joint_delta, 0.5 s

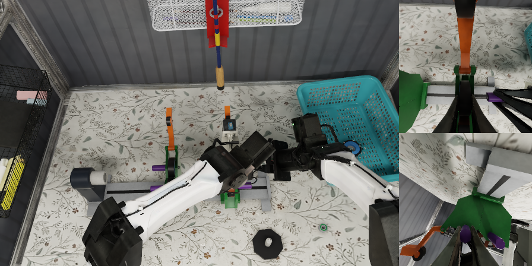R joints 12 103 67 -22 -42 106, 378 -97 118, 20 75 -63, -94 -2 -33, 16. L joints -50 122 105 -52 -27 -47, 374 -29 141, 56 2 -83, 3 -100 -1, 18. Camera -16 -7 924, 53 7 -85, 2 -100 -7

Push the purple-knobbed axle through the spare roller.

R541512505539519542484 L500501500499500500498
